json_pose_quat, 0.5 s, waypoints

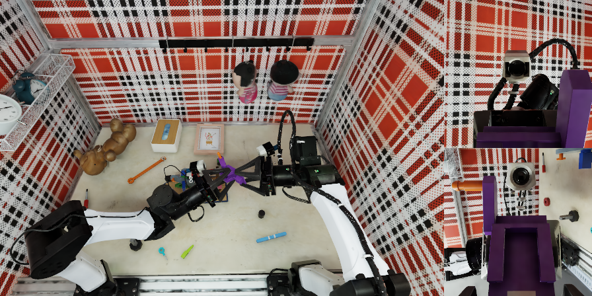R 226 -122 315, 13 95 -28, -4 -28 -96, 58. L 241 -85 302, 43 -87 26, 3 30 95, 40. Camera -133 -64 879, 64 0 -77, -1 -100 -1
{"right": {"position": [0.226, -0.122, 0.315], "rotation": [0.599, -0.798, 0.053, -0.041], "gripper": 0.058}, "left": {"position": [0.241, -0.085, 0.302], "rotation": [0.784, 0.580, 0.187, 0.117], "gripper": 0.040}}

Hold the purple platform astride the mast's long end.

{"right": {"position": [0.232, -0.120, 0.315], "rotation": [0.593, -0.802, 0.055, -0.049]}, "left": {"position": [0.241, -0.085, 0.303], "gripper": 0.000}}
